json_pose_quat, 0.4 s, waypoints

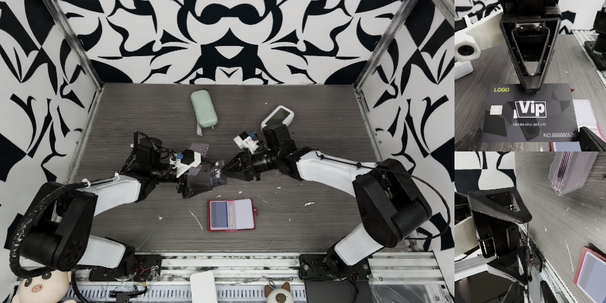R 248 12 145, -10 92 -38, 2 -38 -92, 18. L 245 70 132, 8 -96 -26, -100 -9 1, 85. Camera -93 18 839, 51 -1 -86, 0 -100 1
{"right": {"position": [0.248, 0.012, 0.145], "rotation": [0.555, -0.830, -0.035, 0.035], "gripper": 0.018}, "left": {"position": [0.245, 0.070, 0.132], "rotation": [0.413, 0.588, -0.534, 0.445], "gripper": 0.085}}

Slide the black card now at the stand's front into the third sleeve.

{"right": {"position": [0.250, -0.016, 0.154], "rotation": [0.551, -0.833, -0.037, 0.037]}, "left": {"position": [0.243, 0.070, 0.131], "rotation": [0.410, 0.591, -0.537, 0.442], "gripper": 0.080}}
